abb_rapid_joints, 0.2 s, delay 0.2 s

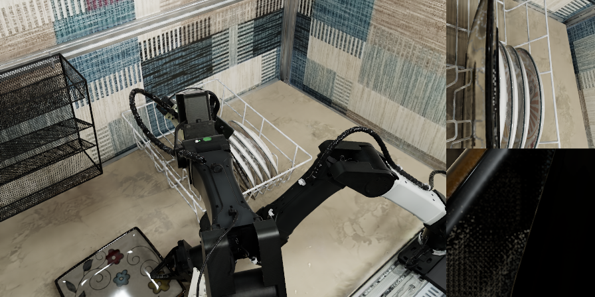R joints 60 140 89 30 0 -102, 331 252 46, 48 80 -37, 1 42 91, 12. L joints -28 91 82 -22 17 -44, 405 42 283, 59 -64 -50, -15 -69 71, 37. Camera -191 520 910, 57 -49 -66, -65 -76 1
T_ROB_R: MoveAbsJ [59.8,139.9,88.8,29.9,0.5,-102.4], vmax, fine, tool0;
T_ROB_R: g_MoveTo 11.6;
T_ROB_L: MoveAbsJ [-27.8,90.8,82.0,-21.9,16.7,-44.0], vmax, fine, tool0;
T_ROB_L: g_MoveTo 36.7;

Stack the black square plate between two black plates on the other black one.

T_ROB_R: MoveAbsJ [59.7,140.0,88.7,28.9,1.4,-102.4], vmax, fine, tool0;
T_ROB_R: g_MoveTo 0.0;
T_ROB_L: MoveAbsJ [-28.0,92.0,81.2,-25.9,15.5,-43.8], vmax, fine, tool0;
T_ROB_L: g_MoveTo 35.7;
